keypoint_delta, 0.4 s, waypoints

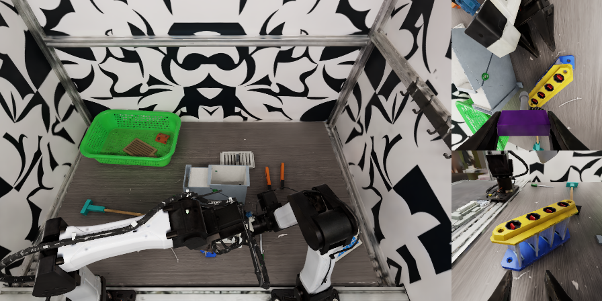R 8 836 296, -95 21 -24, -24 4 97, 32. L -38 693 274, 7 88 46, -22 47 -86, 47. Camera 884, 1 79 62, 100 -1 0

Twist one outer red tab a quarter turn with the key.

R499508492503490488496486495 L495504529509498460502553384
